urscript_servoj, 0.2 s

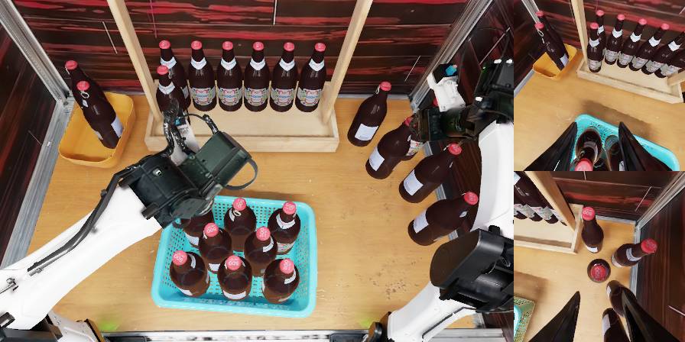R joints -20 106 111 -63 -16 -25, 444 -415 267, 56 9 -82, 17 -99 1, 57. L joints -49 94 97 -65 -42 -56, 331 95 292, 73 19 -66, 29 -95 5, 56. Camera -7 -12 867, 48 -4 -88, -1 -100 3
servoj([-0.3569, 1.8470, 1.9366, -1.0992, -0.2796, -0.4361]) # right
rq_move(101) # right
servoj([-0.8629, 1.6422, 1.6953, -1.1291, -0.7326, -0.9848]) # left
rq_move(103) # left

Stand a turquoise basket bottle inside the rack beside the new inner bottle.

servoj([-0.9306, 1.6007, 1.6641, -1.2912, -0.7102, -1.0939]) # left
rq_move(101) # left
